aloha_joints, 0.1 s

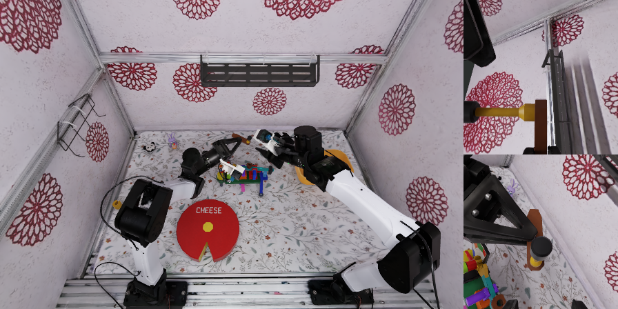R joints 27 84 76 -14 -14 -36, 388 -49 312, 68 63 -38, 72 -49 49, 36. L joints -21 108 57 67 36 103, 433 32 280, 51 -83 23, 45 3 -89, 8. Camera -129 61 885, 64 -1 -77, -1 -100 0
[-0.368, 1.882, 0.998, 1.161, 0.620, 1.804, 0.09, 0.472, 1.474, 1.323, -0.251, -0.248, -0.634, 0.42]

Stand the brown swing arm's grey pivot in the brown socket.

[-0.375, 1.932, 1.074, 1.221, 0.686, 1.877, 0.00, 0.472, 1.474, 1.323, -0.251, -0.248, -0.634, 0.42]
